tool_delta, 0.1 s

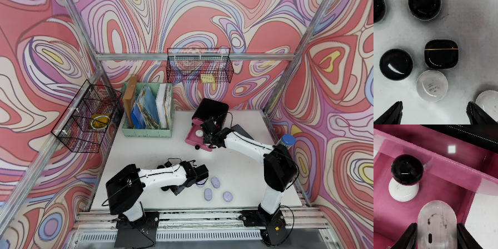R 136 748 530, 1 78 62, 100 0 -1, 41. L -48 815 290, -25 92 29, 71 -3 71, 72. Camera 881, 0 77 64, 100 0 0

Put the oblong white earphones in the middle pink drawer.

R507497494498503502485 L501494501504502500501
